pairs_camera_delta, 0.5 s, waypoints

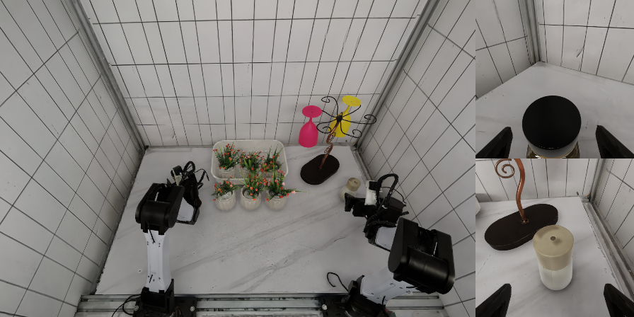R 486 152 932, 3 -43 90, 100 5 -1, 92. L -268 83 1037, -53 -52 68, 85 -40 35, 79. Camera 905, -2 -66 -75

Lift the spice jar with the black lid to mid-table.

R: position x=-3 y=-30 z=-22 rotation rx=+4.5 ry=-0.3 rz=-2.9 grip=+1 | L: position x=-1 y=+1 z=+0 rotation rx=+0.0 ry=-0.1 rz=+0.6 grip=-1
